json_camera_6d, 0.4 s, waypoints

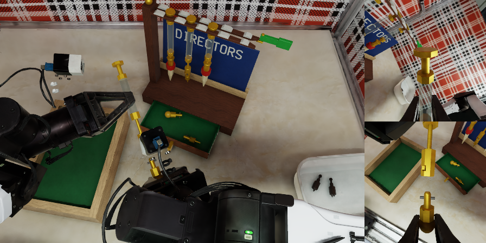R -39 101 522, -35 -20 91, 90 -36 27, 18. L -97 -38 531, 91 -40 15, 13 -7 -99, 14. Camera 755, 3 -47 -88
{"right": {"position": [-0.039, 0.101, 0.522], "rotation": [-0.270, -0.912, -0.308, 0.896, -0.355, 0.267], "gripper": 0.018}, "left": {"position": [-0.097, -0.038, 0.531], "rotation": [-0.401, -0.916, 0.012, 0.129, -0.070, -0.989], "gripper": 0.014}}

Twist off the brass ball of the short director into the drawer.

{"right": {"position": [0.003, 0.002, 0.611], "rotation": [-0.604, -0.793, -0.077, 0.723, -0.586, 0.365], "gripper": 0.013}, "left": {"position": [-0.097, -0.038, 0.531], "rotation": [-0.402, -0.916, 0.010, 0.128, -0.067, -0.989], "gripper": 0.000}}
